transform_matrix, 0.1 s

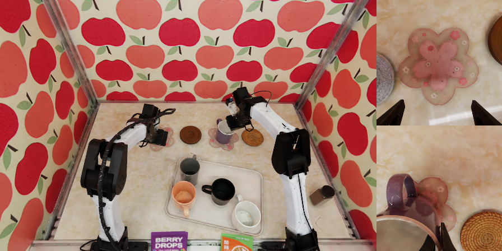R 521 -153 69, 31 12 -94, 35 -94 -1, 8. L 449 212 64, 42 -9 -90, -19 -98 0, 84. Camera -129 82 879, 63 -2 -78, -1 -100 2
right matrix: 0.884 0.354 0.305 0.521 0.333 -0.935 0.122 -0.153 0.329 -0.006 -0.944 0.069; gripper: 0.008
left matrix: 0.884 -0.194 0.425 0.449 -0.173 -0.981 -0.087 0.212 0.434 0.003 -0.901 0.064; gripper: 0.084

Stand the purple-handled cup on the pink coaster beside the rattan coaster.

right matrix: 0.883 0.354 0.309 0.522 0.334 -0.935 0.119 -0.153 0.331 -0.002 -0.944 0.071; gripper: 0.000
left gripper: 0.085
